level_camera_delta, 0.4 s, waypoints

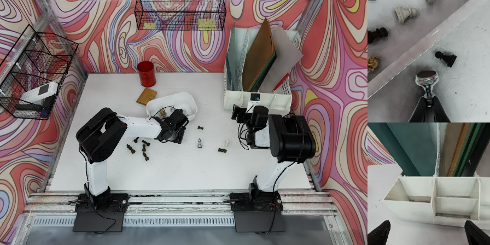R 277 782 610, -6 32 94, 99 11 3, 90. L -48 864 504, 15 89 44, 94 0 -33, 12. Camera 879, -1 83 56, 100 1 0

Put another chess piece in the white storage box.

R500500500 L490405492496509504488
